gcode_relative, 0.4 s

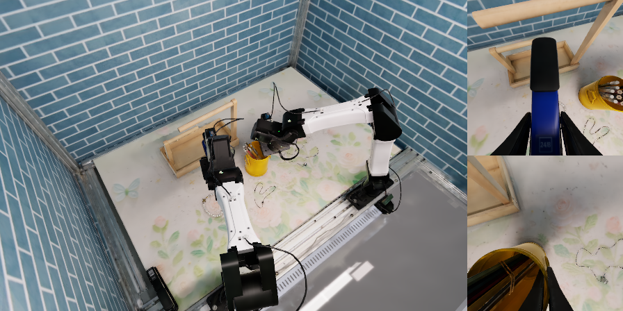R 329 -61 105, 47 -13 -87, -28 -96 0, 7. L 338 168 195, 70 -22 -68, -31 -95 0, 40. Camera -116 403 934, 48 -33 -81, -57 -82 0

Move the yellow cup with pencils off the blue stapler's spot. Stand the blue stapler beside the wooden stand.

T1 G91 G1 X1.4 Y1.5 Z-0.1 A-0.1 B-0.2 C-0.1 S34.1
T2 G91 G1 X0.4 Y-0.5 Z0.4 A-0.1 B-0.1 C0.4 S0.0
